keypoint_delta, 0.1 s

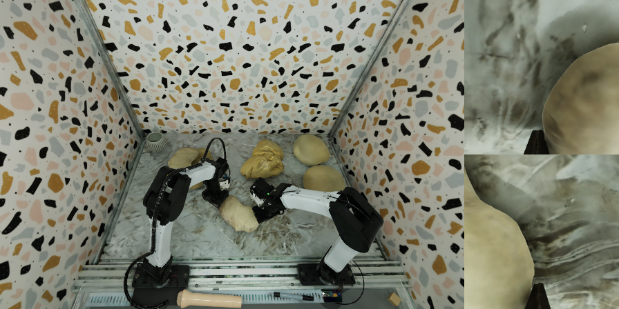R 139 854 351, -16 98 7, 90 12 42, 0. L -48 857 405, 15 97 -21, 88 -23 -41, 0. Camera 878, 1 77 64, 100 -2 0

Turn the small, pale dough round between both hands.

R462478483472487531471489532 L539497525509491478513495482
